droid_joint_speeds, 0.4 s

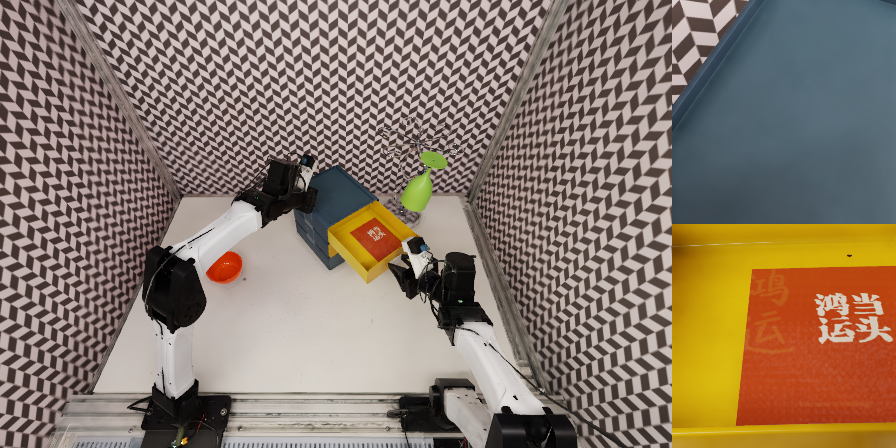R joints 0 56 28 3 -35 -15, 311 -213 191, 75 56 -35, 60 -80 -1, 38. L joints -29 118 108 -24 -1 0, 523 21 235, 73 -39 -57, -47 -88 0, 5. Camera -118 -63 870, 64 1 -77, 1 -100 -1

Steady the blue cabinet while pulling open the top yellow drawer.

[0.01, 0.01, 0.01, 0.00, 0.01, 0.00, 1.00, 0.00, 0.00, 0.00, 0.00, 0.00, 0.00, 0.95]
